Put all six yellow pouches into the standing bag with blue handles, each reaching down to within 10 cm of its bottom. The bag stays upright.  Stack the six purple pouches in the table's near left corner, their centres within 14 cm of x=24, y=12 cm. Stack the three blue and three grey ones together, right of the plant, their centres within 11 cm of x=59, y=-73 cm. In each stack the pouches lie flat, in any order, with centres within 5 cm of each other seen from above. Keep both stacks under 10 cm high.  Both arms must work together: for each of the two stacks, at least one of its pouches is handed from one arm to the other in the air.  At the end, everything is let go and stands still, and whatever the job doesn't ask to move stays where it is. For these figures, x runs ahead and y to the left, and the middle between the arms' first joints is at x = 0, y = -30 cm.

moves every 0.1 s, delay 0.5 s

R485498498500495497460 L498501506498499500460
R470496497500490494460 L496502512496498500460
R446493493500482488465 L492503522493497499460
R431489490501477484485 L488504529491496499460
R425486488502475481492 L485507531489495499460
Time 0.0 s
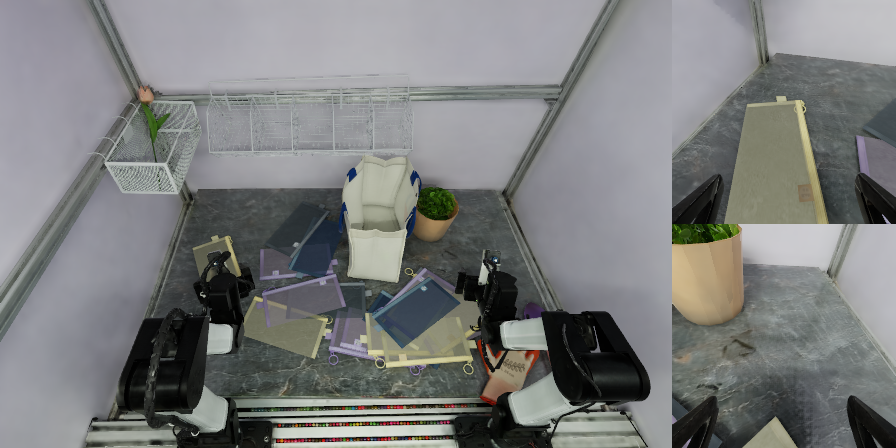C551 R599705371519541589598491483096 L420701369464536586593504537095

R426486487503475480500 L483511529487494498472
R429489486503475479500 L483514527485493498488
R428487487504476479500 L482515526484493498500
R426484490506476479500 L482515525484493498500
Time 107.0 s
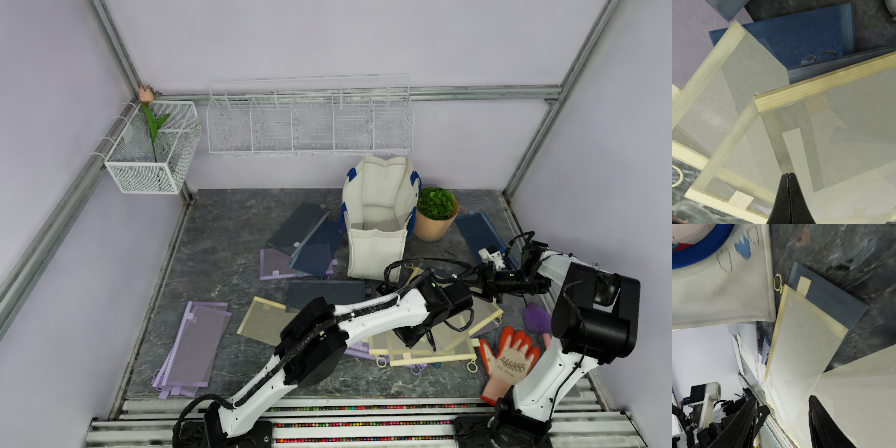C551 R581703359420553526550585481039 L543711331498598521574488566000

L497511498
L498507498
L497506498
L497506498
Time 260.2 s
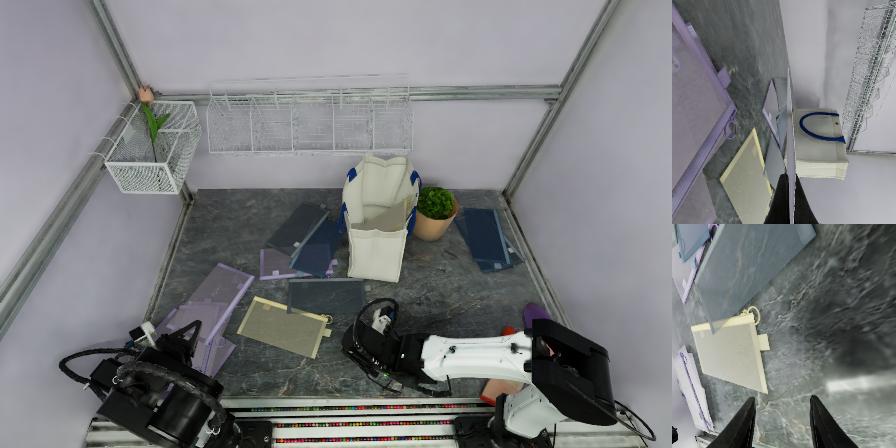C551 R504710321457577547568562461041 L412696329529521593517403516002

R488491505504508515500 L507506486493499495498
R493490505503506511500 L507501493496501497498
R497492505502504508500 L505496498
R499495503501503505500 L503495499
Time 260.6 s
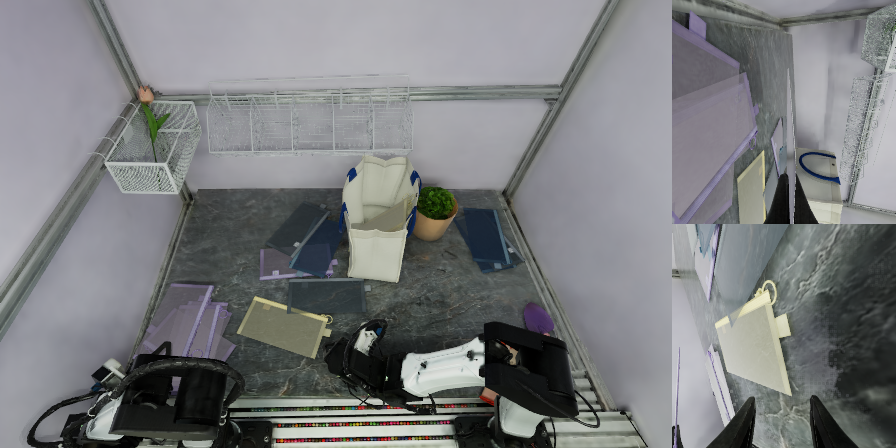C551 R492714319449565556552576460041 L402694315501527596506404527002

R500497502501502504500 L501494500
R501498501501502503500 L501493500
L501494500
L501495500
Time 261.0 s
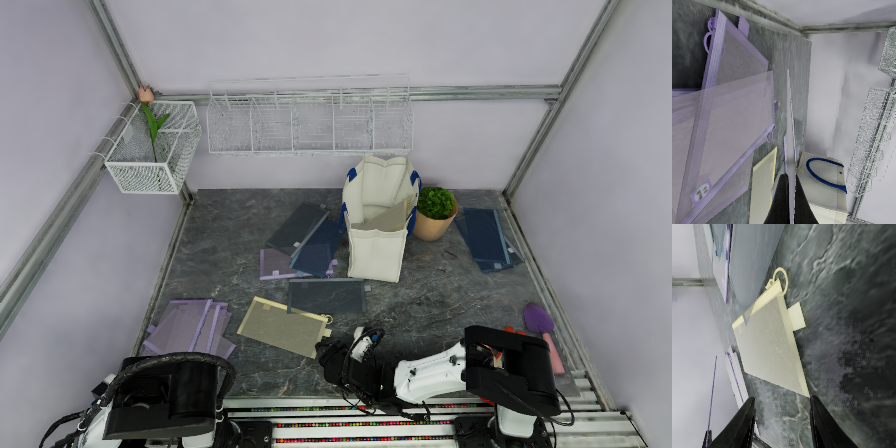C551 R488714319445557561541582460041 L403698310499535594501406535002

L501497500
hold
hold
hold
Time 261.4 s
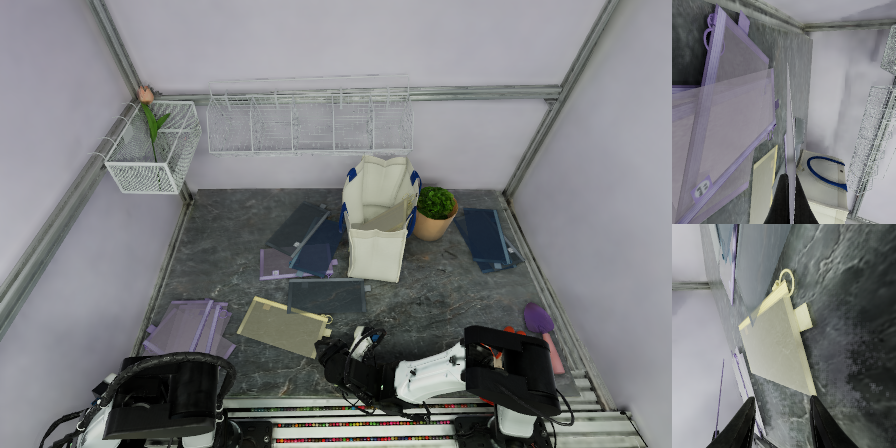C551 R488713320445555563537584460041 L403697310499536593501407536002

hold
L502508498
L506516496
L507518497
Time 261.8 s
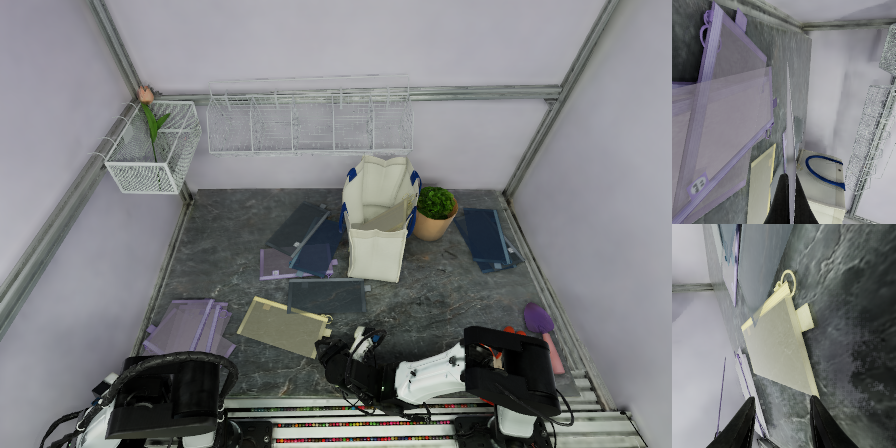C551 R488712320444554563536584460041 L404697310500535594500406535002

L508518499
L505513500499501500540
L504512500498501500540
L504519499491501499526
L505526499485501498500
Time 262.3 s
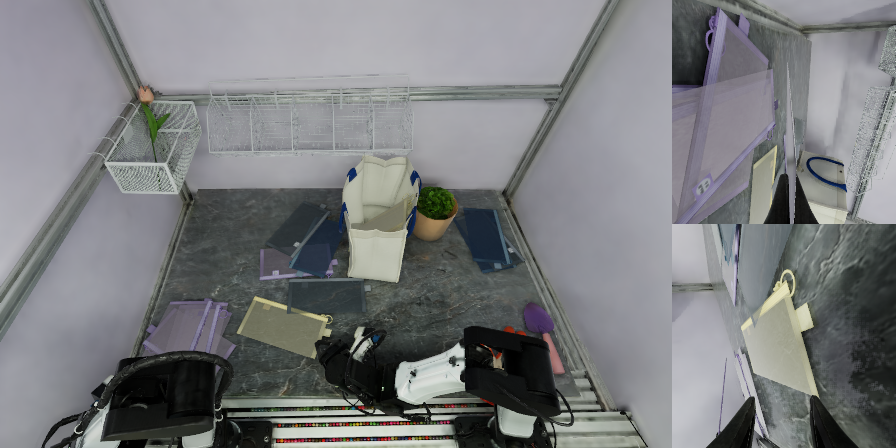C551 R488712320444554563536584460041 L403698309498535594500406535002

L505533498479500498500
L504537497475500497500
L501531486477498496500
L499523476479497496500
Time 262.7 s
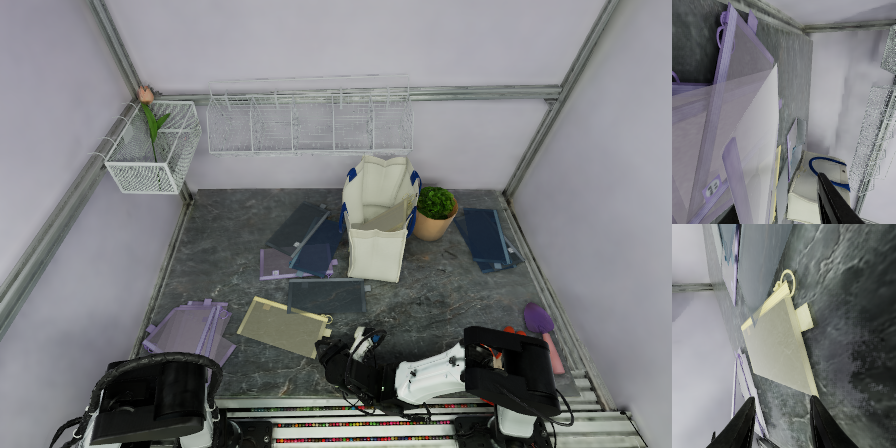C551 R488712320444554563536584460041 L404701309498535594501406535041

L499516468481496496500
L501510466482499497500
L505490469487502497500
L509472472492504497500
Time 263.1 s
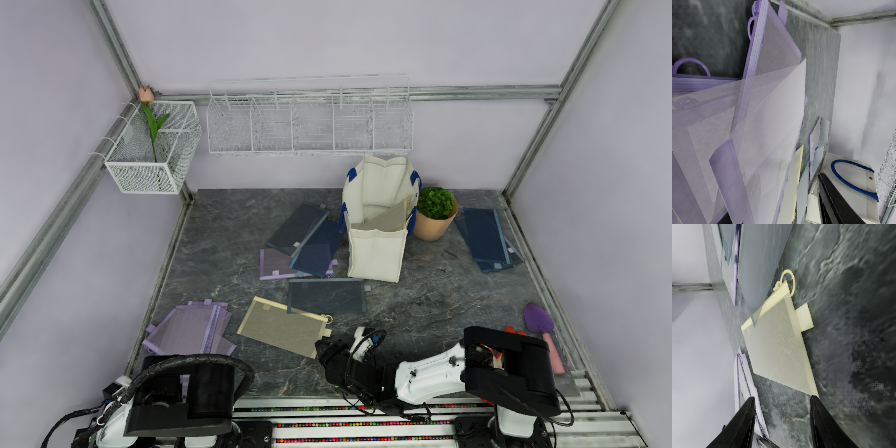C551 R488712320444554563536584460041 L405707309499550586504414550041

L512476492494514501460
L516489512494525504460
L521503527494533506481
L515507528493533508500
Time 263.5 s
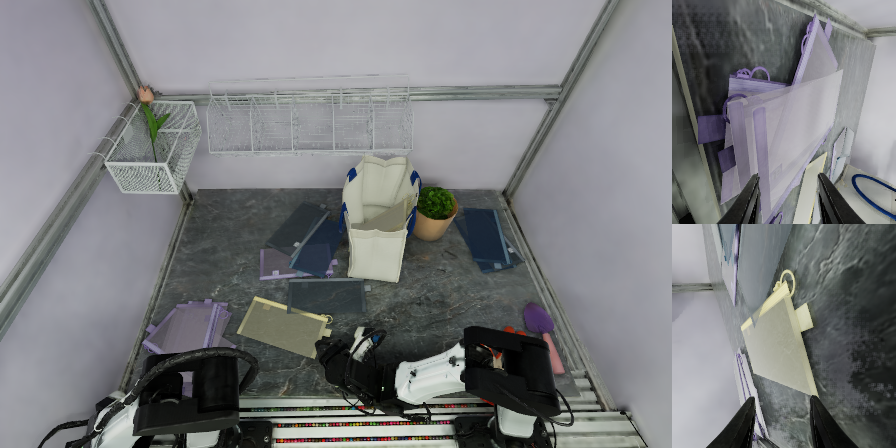C551 R488712320444554563536584460041 L403710300495564576500423564041

L508506525493530513500
L503506525494530516500
L504507526494529517500
L504507527494528518500
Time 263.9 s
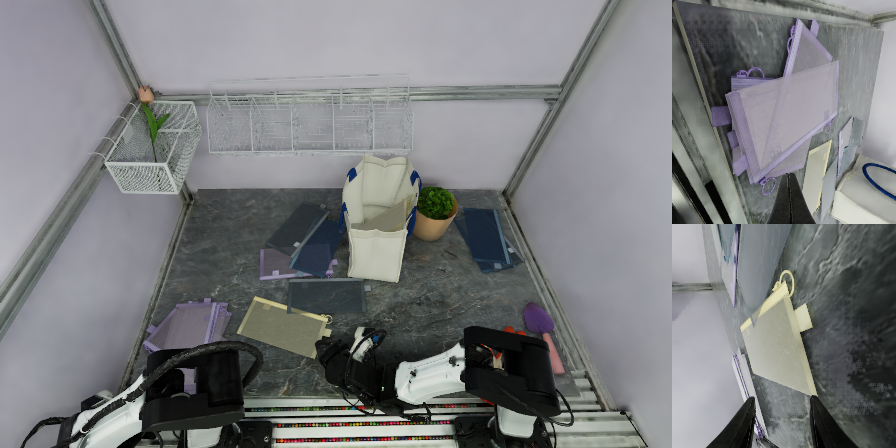C551 R488713320445554563536584460041 L404702298502569573513428568000

L506507528495528519500
L506506528495527519500
L506505529495527519500
L507505530496526520500
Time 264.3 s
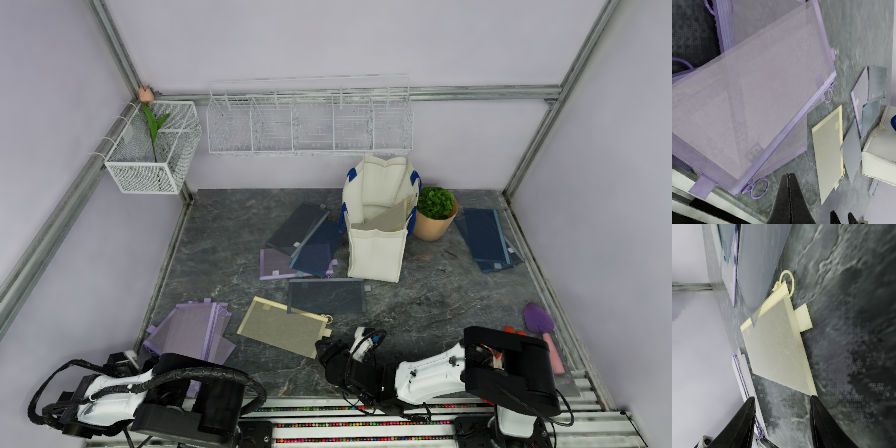C551 R488713320445554563536584460041 L410703308520573565544433561000

L508506532496526520500
L510508533496526519500
L511511536496525519500
L512512538497525520500
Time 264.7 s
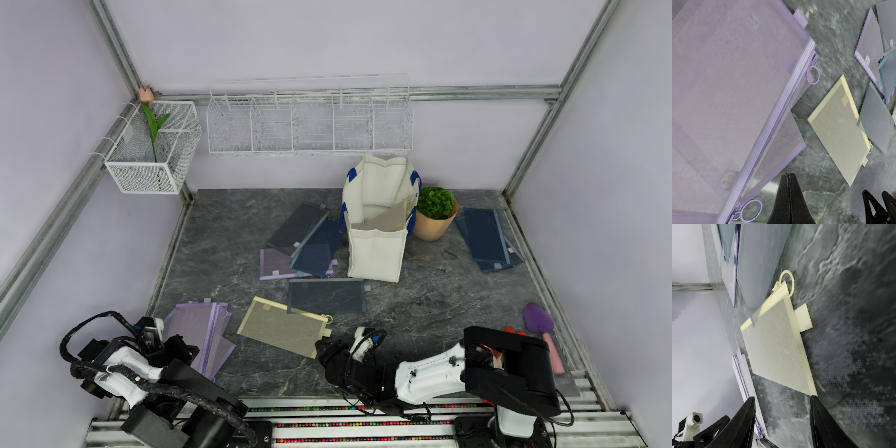C551 R488713320445554563536584460041 L416704317530579553572444542000

L514516540498525521500
L515519542499525522500
L514521541500523521500
L513522539501521520500
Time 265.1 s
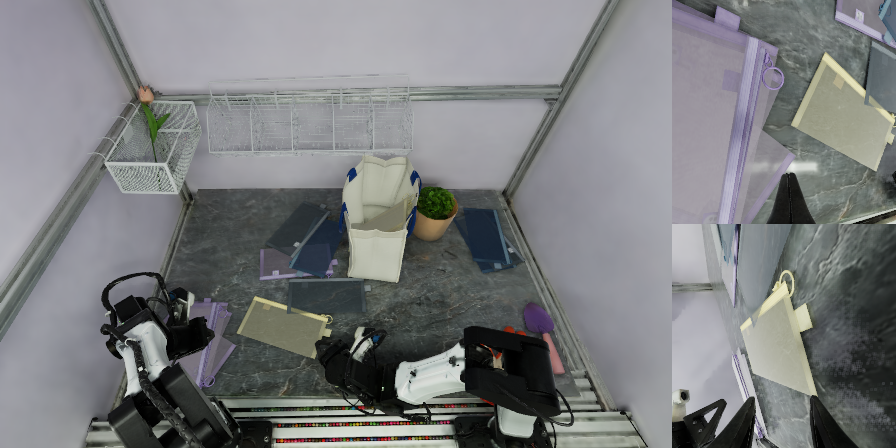C551 R488713320445554563536584460041 L423705327533586540590459515000

L508519533502516517500
L504515529503513515500
L498510521504507511500
L496506516504503508500
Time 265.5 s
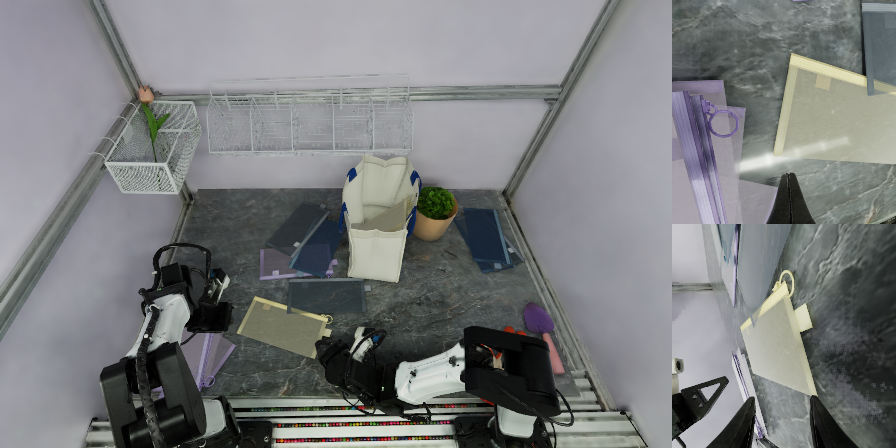C551 R488713320445554563536584460041 L432709337530592526595473486000

L495504511504501506500
L496503510503501504500
L497503509503501504500
L498503508502500503500
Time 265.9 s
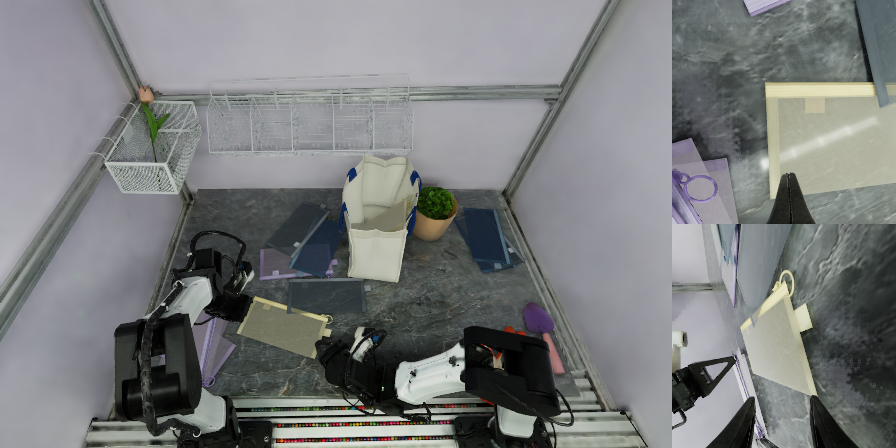C551 R488713320445554563536584460041 L437714344522596519594485468000

L499503508502500503500
L499503505
L499501504
L499500502
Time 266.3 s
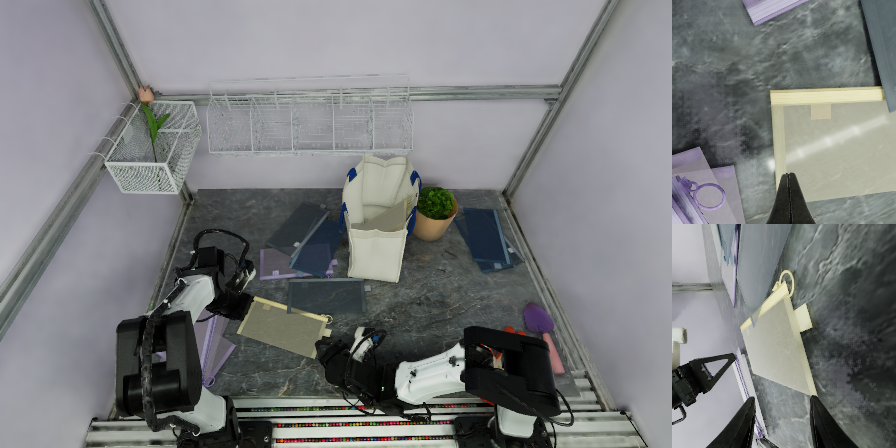C551 R488713320445554563536584460041 L437715345519596520593488467000

hold
hold
hold
L500509497496499499500
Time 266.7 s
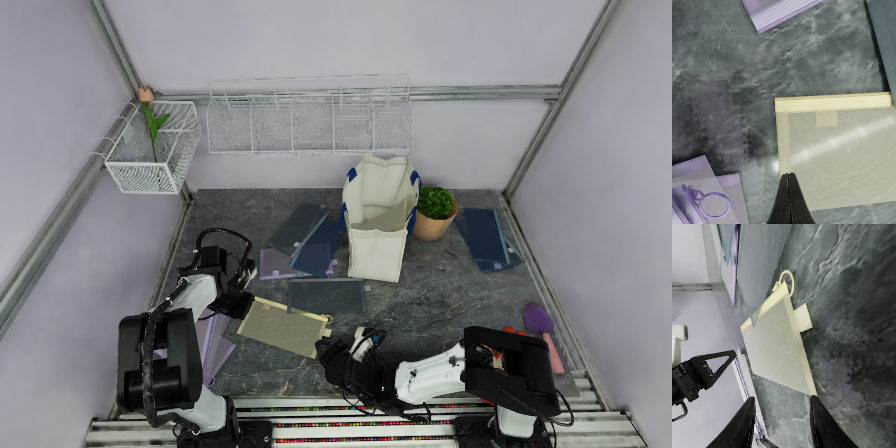C551 R488713320445554563536584460041 L436716347517596521593491465000

L500518496492499498500
L500520496491500498500
L500516496493500499500
L500506498497500499500
L500502499
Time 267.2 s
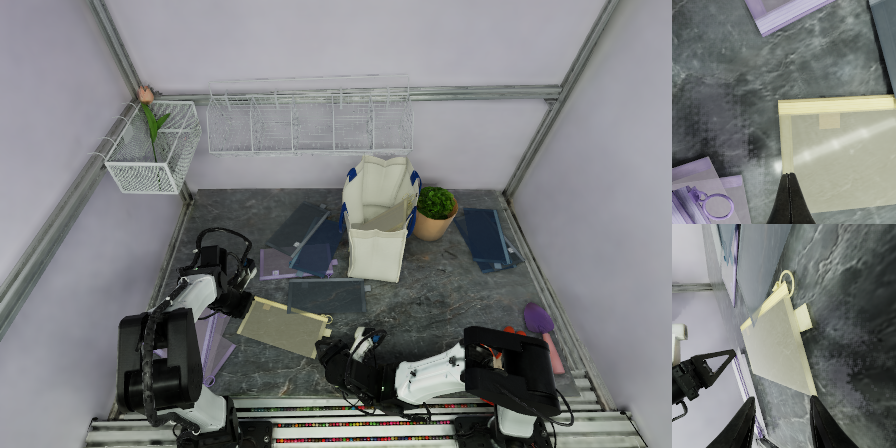C551 R488713320445554563536584460041 L436716348516596522594492466000

hold
L500501498
L500501498
L500501498
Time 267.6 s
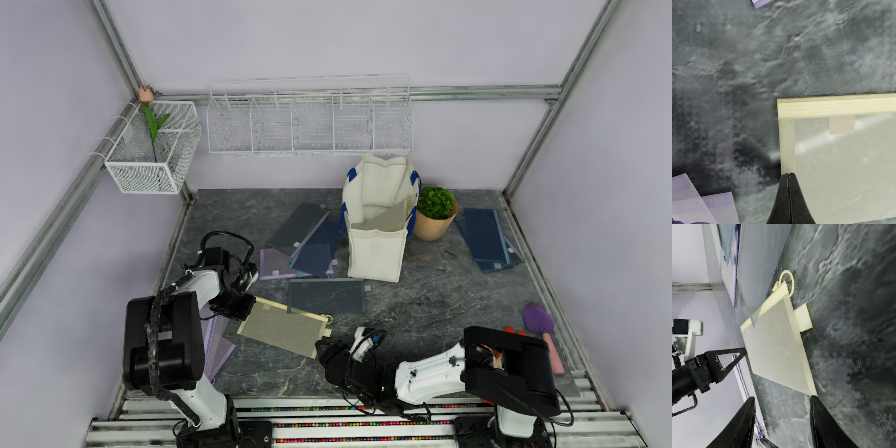C551 R488713320445554563536584460041 L436722347518597514594488467000

L500502498498500499500
L501504498
L501505497
L502506496497500499500
L502508494
L502511492
L502510491
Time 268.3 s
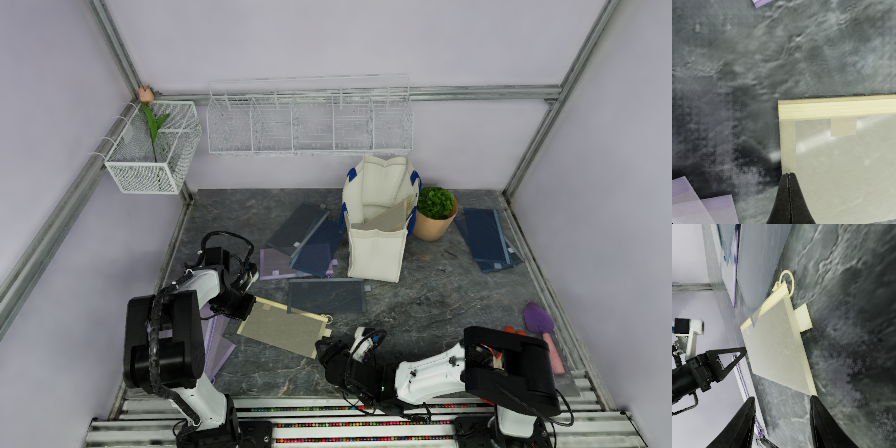C551 R488713320445554563536584460041 L436722347518598513594488467000

L502510491
L502509490
L502509490
L502509490
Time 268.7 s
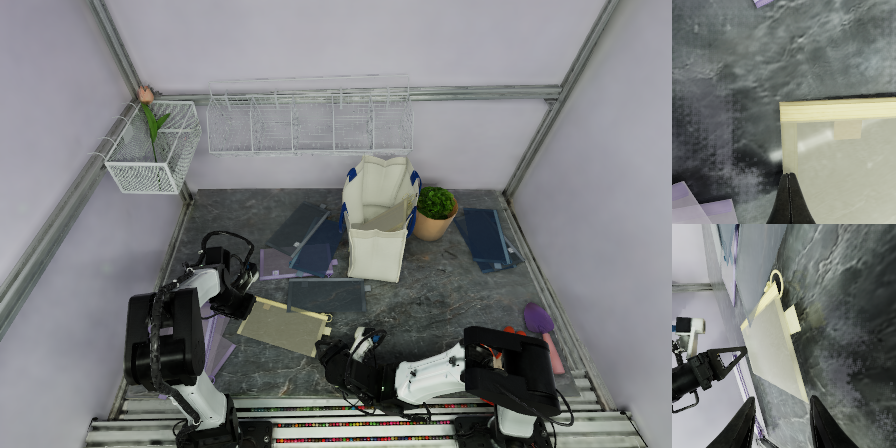C551 R488713320445554563536584460041 L436723347518598513593487467000

L502509490
L502509490
L502509490
R497508502500499500500 L502509490
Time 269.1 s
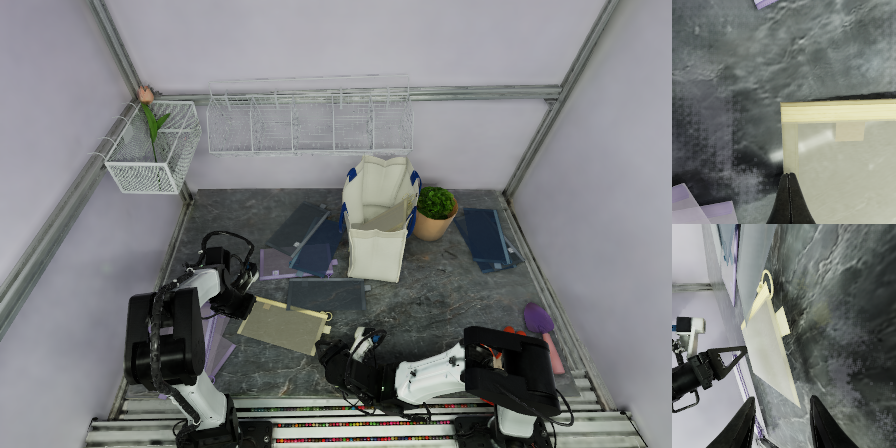C551 R488713320445554563536584460041 L436723348518598513594488467000

R494515504 L502509490
R493512504 L502509490
R493502506 L502509490
R490491509501500504500 L502509490
R488490511501500504500 L502509490
R482491518501500504500 L502509490
R477491523501501504500 L502509490
R474492526500501503500 L502509490
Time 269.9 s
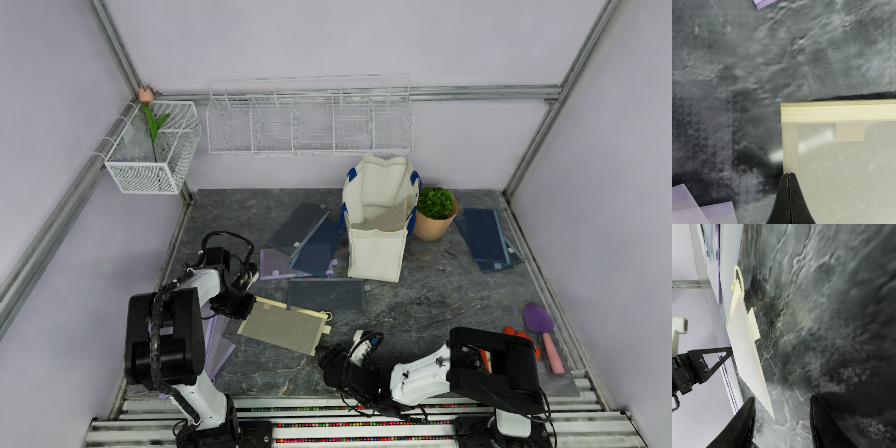C551 R488718319445557562540582460041 L436723348518598513593488467000

R475492525 L502509490
R484494517500500501496 L502509490
R492497510 L502509490
R497497505 L502509490497500499500
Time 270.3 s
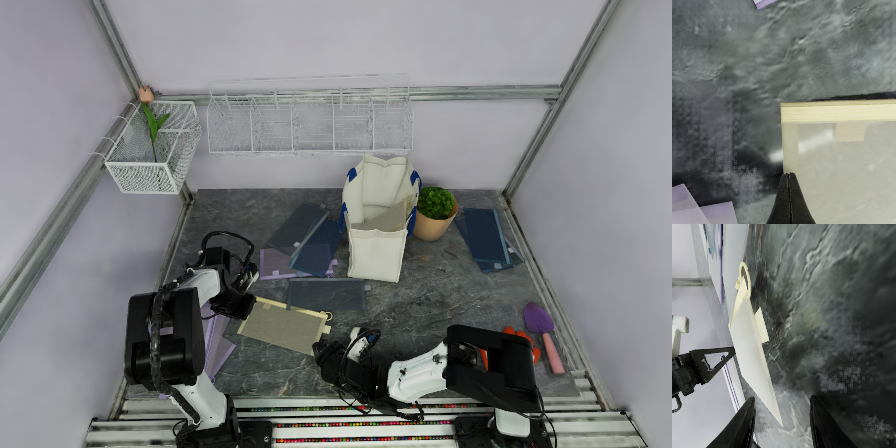C551 R486718322445556562540583460041 L436723348518598513593488467000

R497496505 L502509490497500499500
R497496505 L502509489497500499500
R497496505 L502509489497500499500
R496488506503501504483 L502508489497500499500
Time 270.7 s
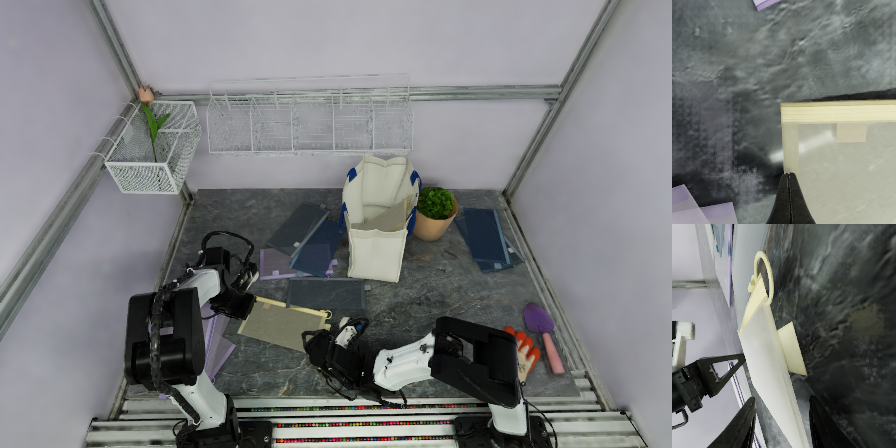C551 R479717328444555562538583460039 L436723348518597514593488467000

R495480506505500506483 L502508489497500499500
R494469506508500509477 L501497494496500499500
R494459507511501512486 L501486498496500499500
R495458506509501512482 L491468499495500499500
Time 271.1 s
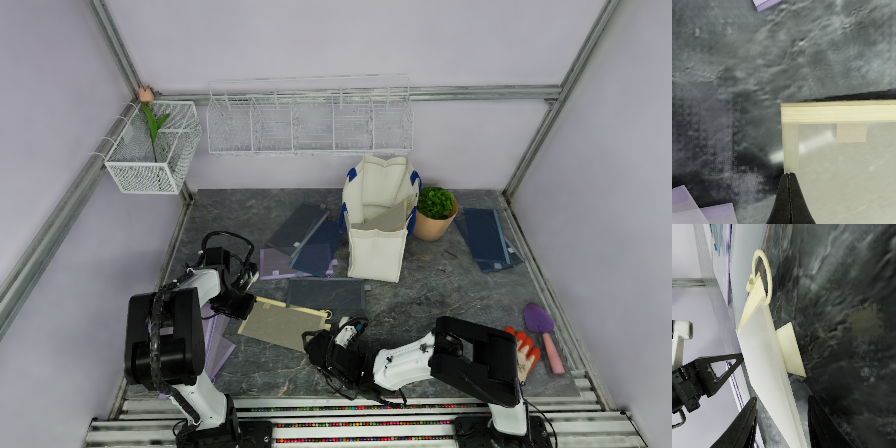C551 R479717328444556561539583460038 L436723348518597514593488467000

R502473502506501507491 L483455495494500499500
R506484500504500502495 L475445498495501499500
R507490499 L471441499497501499500
R507478500 L494458501500500498500
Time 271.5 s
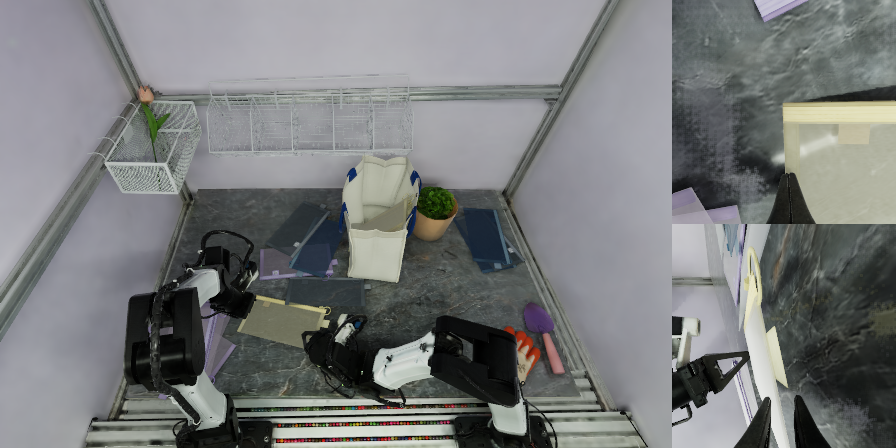C551 R477712329441549564535587465014 L436722350517597516594489467000

R506467499 L518479502501499498500
R523452503504505492497 L536494504502497497500
R537439507507510484497 L541496511505494497500
R554438509510513476497 L538495517508490498500
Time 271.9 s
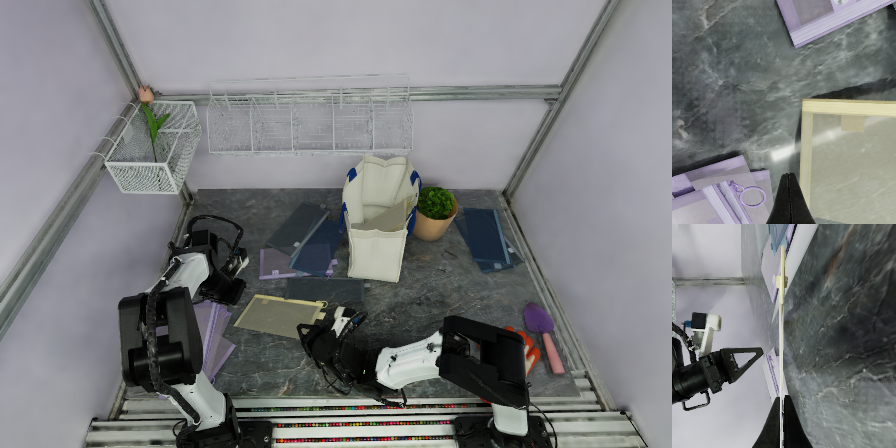C551 R475704331437540567527592471003 L429710353517598514594488469000

R566447508510514470497 L534493521511488498500
R577462498509512465497 L534492523512488499500
R583470490508509462498 L532492524513487499500
R583467481508505465497 L532492524513487499500
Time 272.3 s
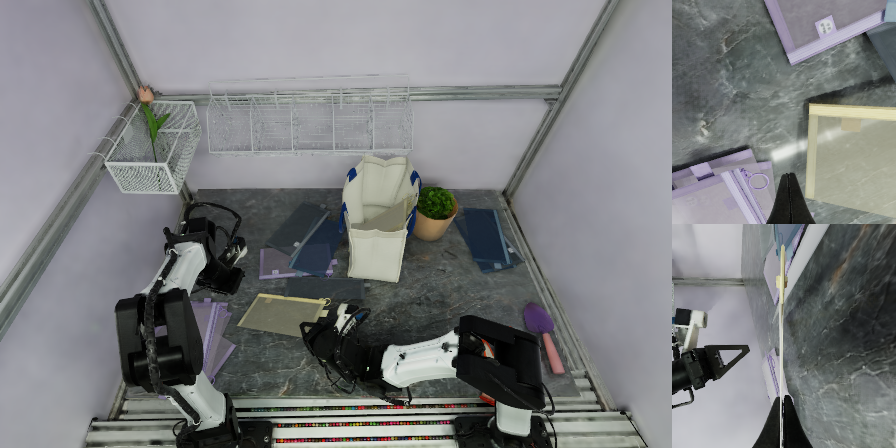C551 R478698331440543568532590471003 L433704356517598514594488469000

R581459477508501469497 L532492524513487499500
R579453476510499473497 L532492524514486498500
R578451477511497475497 L532493525514486498500
R574447481514495477497 L532495523514486497500
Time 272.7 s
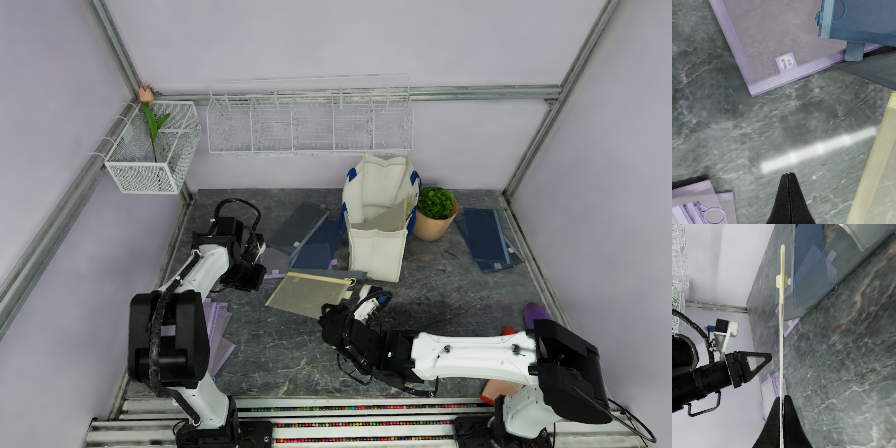C551 R494680332459548577550583475003 L446706360518596521596487474000

R570443485516494479498 L533495524514486497500
R560434493519494482498 L533499523513486497500
R550428499521495484498 L533501523513485497500
R537423509523499485498 L532503521513485496500
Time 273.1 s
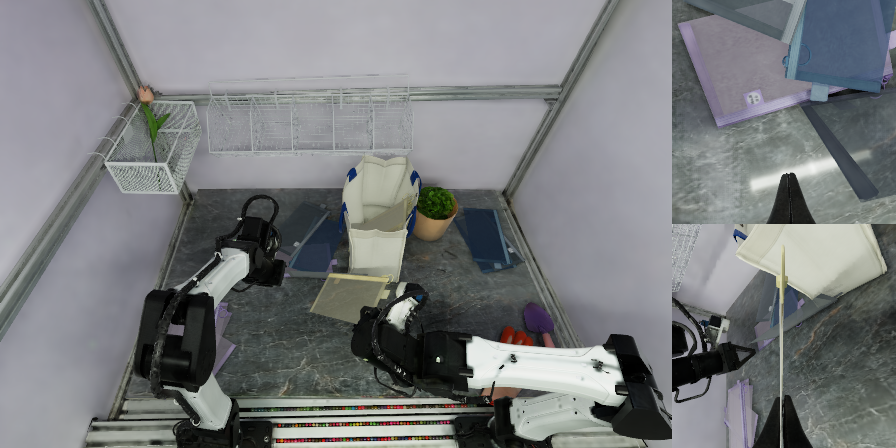C551 R515668325470552580570569481003 L458706366518593531597488481000

R527422517523502486498 L532502520514484496500
R516429533521508484498 L533502520515484495500
R508435547519513483498 L533502520515484495500
R500452562515517482498 L532504518516484494500
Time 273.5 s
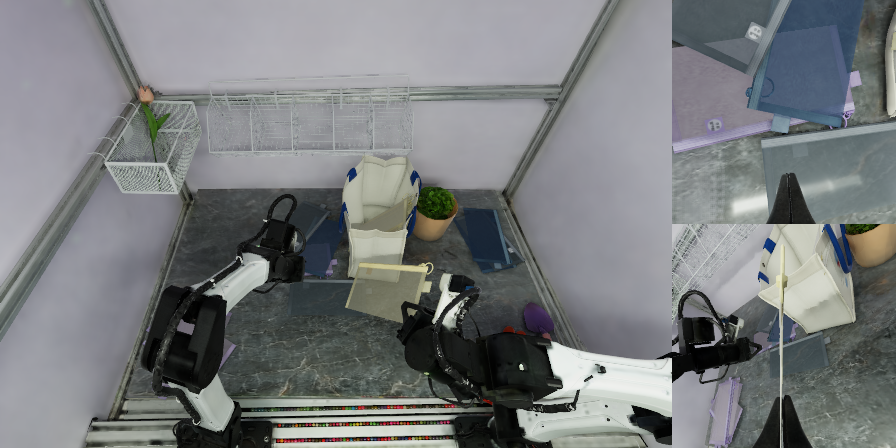C551 R533649320470545584580560496003 L471706370518589542598486489000

R492468569511517481498 L531505517516484494500
R492486567507514483498 L527506516516484494500
R493495560505510486498 L524505515515485494500
R497494542504505493498 L516503514513486494500
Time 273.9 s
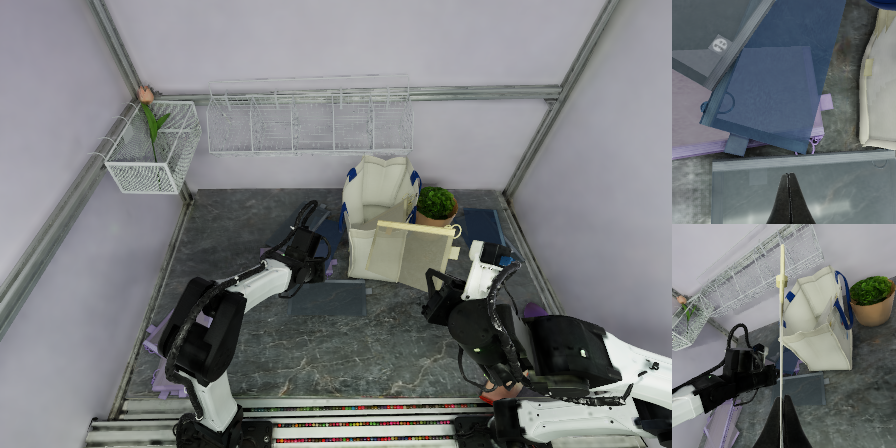C551 R539625326476530592586550506003 L483709374516584552598483497000

R497492531504503497498 L510500512511488495500
R497489516504501501498 L504496510509491496500
R498488506504500503498 L500494508507493498500
R499487500503499504498 L498494506506495499500
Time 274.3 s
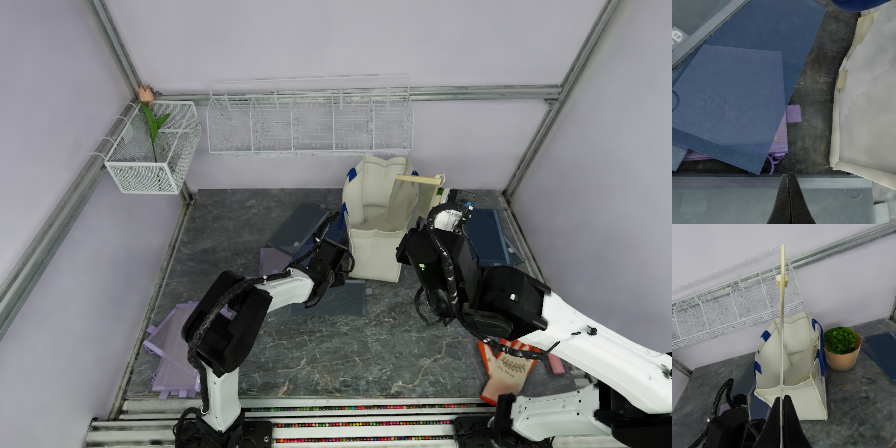C551 R536620349502526597596527491003 L495714376514578561598479505000

R501487499503500505498 L497495504504496500500
R501488499503500505498 L498496503504497500500
R501490499503500505498 L498497502503498501500
R501492499502500504498 L498498502503498501500
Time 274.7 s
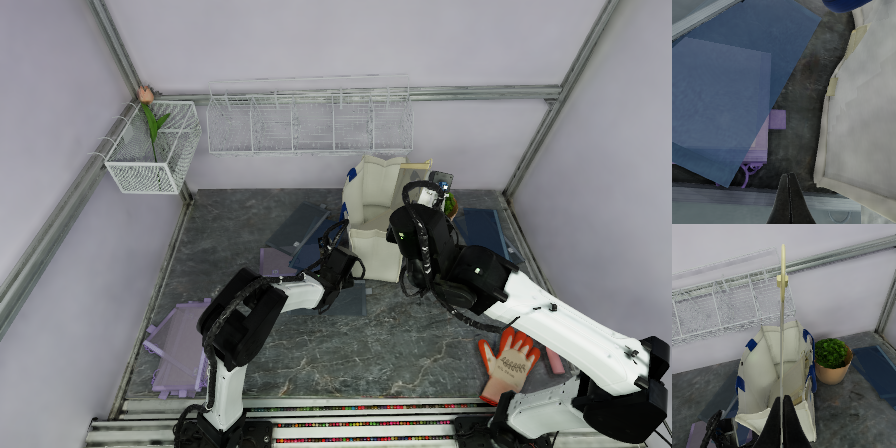C551 R536622360509525596597518487003 L499717378512573567596474511000

R501493499502500503498 L499498502
R502495498501500503498 L499499501
R502496499
R502496499
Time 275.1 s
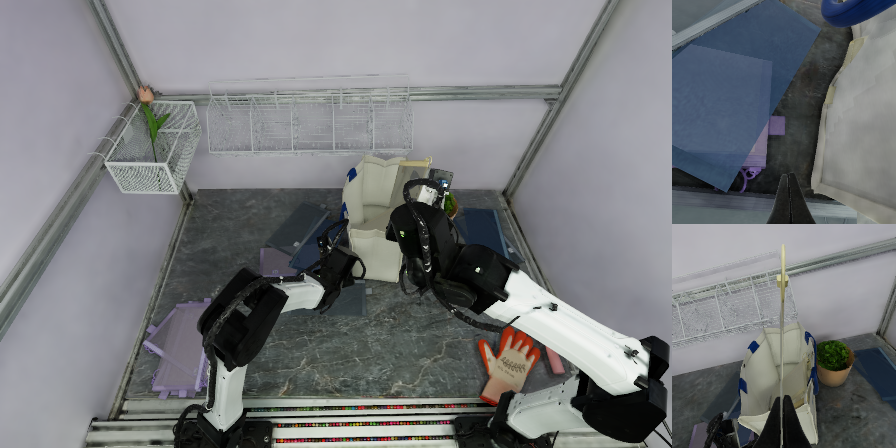C551 R535621360508524597597519487003 L499716379511571569595473513000

R502496498
R502497498
R502499499
hold
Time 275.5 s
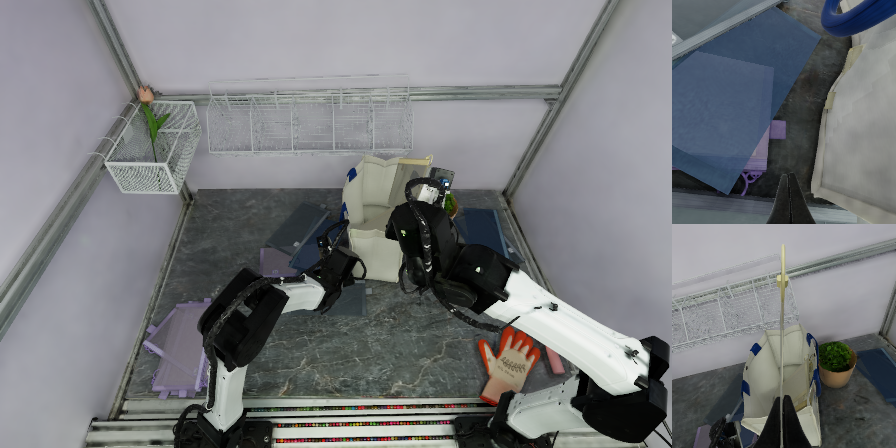C551 R535620360508523597597521487003 L499715379509570571595473514000

hold
R499502500
R500502500
R500502500
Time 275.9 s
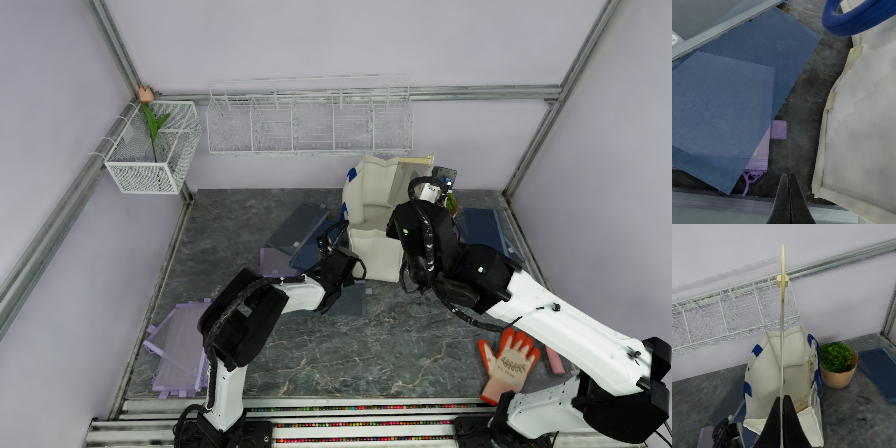C551 R536619360507523597597523488003 L499715379509570571595473514000

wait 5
R500505511496499500498 L495496500498502501500
R501509522491498500498 L489492500496504502500
R500517539484496502498 L480487499492508504500
R495530550477493501498 L472480500490510506500
R489547552472490501498 L467474502490512506500
R484559548469488501498 L469472503490513505500
R481567538469488501498 L471476501490515505500
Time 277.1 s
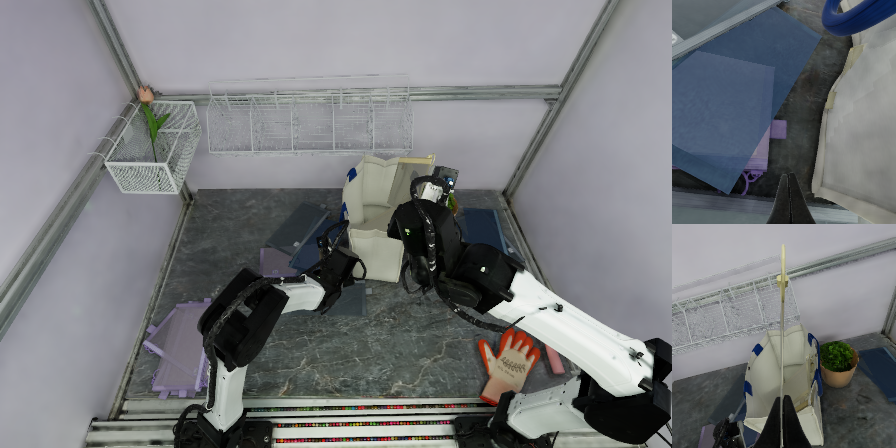C551 R536619361507524597596523488003 L499715379509570571595473514000

R480569532469488502498 L471480498489516505500
R480572525471489503498 L470484495488516505500
R481572521472490503498 L469483495488516505500
R482569515476492503498 L469483495488516504500
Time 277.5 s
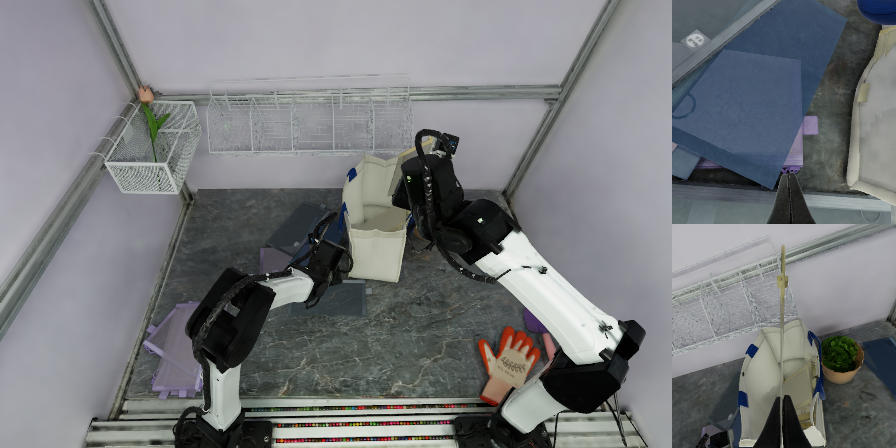C551 R539622377504540591596525484003 L489715378509578561598481510000

R482563511479493503498 L468483495489517504500
R485551506484494502498 L467486494488517504500
R488539505488496502498 L466490492488517504500
R492525504493497501498 L466493490487517503500
